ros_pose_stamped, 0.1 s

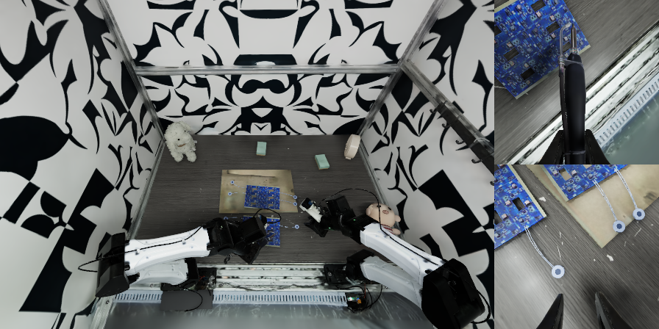R 197 -174 56, 37 44 -82, 76 -64 0, 32. L 68 68 124, 7 -38 -92, -64 -73 24, 18. Camera -131 93 900, 60 -2 -80, -3 -100 0
right_pose: {position: {x: 0.1965, y: -0.1743, z: 0.0556}, orientation: {x: -0.866, y: -0.402, z: -0.270, w: 0.126}}
right_gripper: {position: 0.0324}
left_pose: {position: {x: 0.0680, y: 0.0676, z: 0.1239}, orientation: {x: 0.924, y: -0.330, z: 0.099, w: 0.168}}
left_gripper: {position: 0.0175}

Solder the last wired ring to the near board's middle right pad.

right_pose: {position: {x: 0.2045, y: -0.2065, z: 0.0545}, orientation: {x: -0.914, y: -0.279, z: -0.282, w: 0.084}}
right_gripper: {position: 0.0335}
left_pose: {position: {x: 0.0666, y: 0.0683, z: 0.1149}, orientation: {x: 0.924, y: -0.332, z: 0.098, w: 0.161}}
left_gripper: {position: 0.0000}
